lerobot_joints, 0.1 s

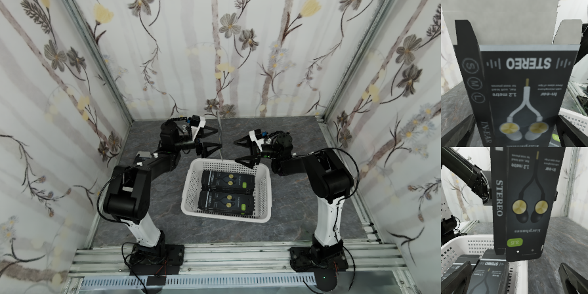R joints 19 117 58 68 -72 14, 362 -3 190, -4 100 4, 99 4 -10, 94. L joints -8 96 54 42 68 -8, 375 83 256, 21 -98 -2, -97 -21 14, 89. Camera -155 44 883, 61 3 -79, 2 -100 -2
{"right_j1.pos": 19.4, "right_j2.pos": 117.1, "right_j3.pos": 58.0, "right_j4.pos": 68.1, "right_j5.pos": -72.4, "right_j6.pos": 14.1, "right_grip.pos": 99, "left_j1.pos": -8.4, "left_j2.pos": 96.0, "left_j3.pos": 54.4, "left_j4.pos": 41.6, "left_j5.pos": 67.5, "left_j6.pos": -8.4, "left_grip.pos": 94}

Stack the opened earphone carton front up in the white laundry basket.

{"right_j1.pos": 18.7, "right_j2.pos": 118.9, "right_j3.pos": 60.5, "right_j4.pos": 74.7, "right_j5.pos": -72.7, "right_j6.pos": 18.8, "right_grip.pos": 100, "left_j1.pos": -9.5, "left_j2.pos": 99.1, "left_j3.pos": 55.2, "left_j4.pos": 54.4, "left_j5.pos": 69.9, "left_j6.pos": -13.3, "left_grip.pos": 92}
